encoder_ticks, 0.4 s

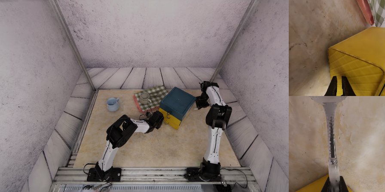R joints -9 139 132 -83 0 65, 460 -389 89, -1 -1 -100, -97 -25 1, 13. L joints -48 122 68 15 -5 -96, 379 -82 38, 60 -51 -62, 48 -40 78, 6. Camera -129 57 903, 66 0 -75, 0 -100 0
1943,3626,3544,1103,2050,2791,13,1505,3439,2820,2222,1991,961,6

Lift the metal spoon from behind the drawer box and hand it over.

1935,3626,3556,1099,2041,2779,0,1505,3439,2820,2222,1991,961,6
